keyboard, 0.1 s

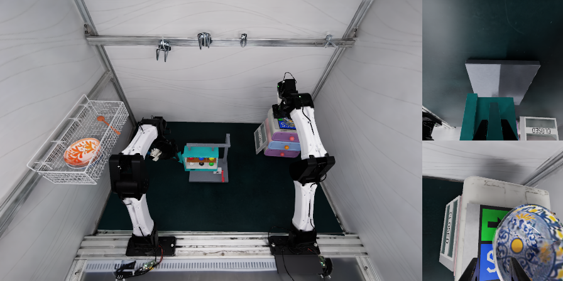R 367 559 658, 31 73 61, 94 -33 -7, 31. L -164 721 487, 42 91 -2, 0 2 100, 10. Camera 865, 1 76 64, 100 -1 0

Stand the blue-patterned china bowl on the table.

L> x10
